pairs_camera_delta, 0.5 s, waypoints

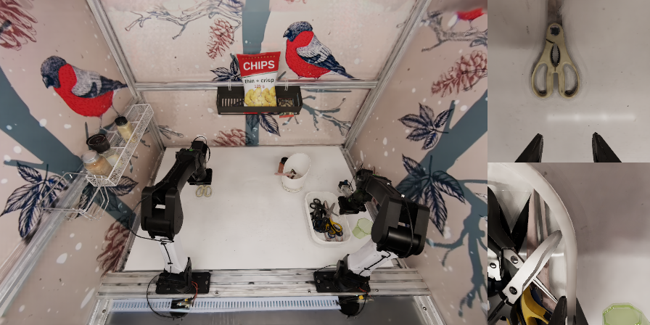R 447 227 893, -12 63 77, 99 7 9, 2. L -188 98 923, 0 49 87, 100 -1 0, 41. Camera 883, 0 -65 -76

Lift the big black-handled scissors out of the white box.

R: position x=-1 y=+7 z=-2 rotation rx=-1.9 ry=-0.4 rz=-0.1 grip=+38 | L: position x=+0 y=+0 z=+0 rotation rx=+0.1 ry=+0.0 rz=+0.0 grip=-1
